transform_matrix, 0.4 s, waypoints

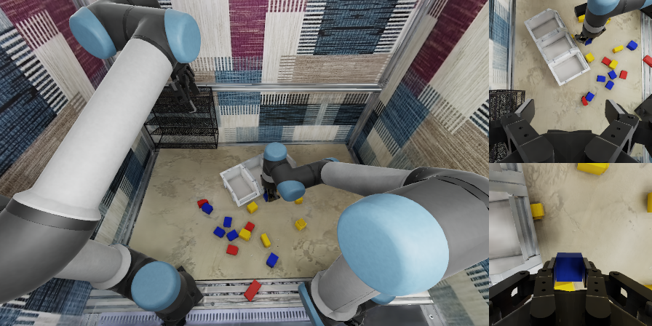R 357 -53 88, 0 0 -100, -93 -36 0, 30. L 440 199 520, 0 -28 -96, -100 0 0, 85. Camera -106 57 884, 63 -1 -77, -2 -100 -1
right matrix: 0.360 -0.933 0.001 0.357 -0.933 -0.360 0.001 -0.053 -0.001 -0.001 -1.000 0.088; gripper: 0.030
left matrix: 0.002 -1.000 -0.002 0.440 -0.961 -0.002 -0.278 0.199 0.278 0.002 -0.961 0.520; gripper: 0.085

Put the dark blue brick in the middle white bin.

right matrix: 0.489 -0.872 0.002 0.483 -0.872 -0.489 0.000 -0.050 0.001 -0.002 -1.000 0.106; gripper: 0.000
left matrix: 0.003 -1.000 0.001 0.440 -0.959 -0.003 -0.282 0.199 0.282 0.000 -0.959 0.520
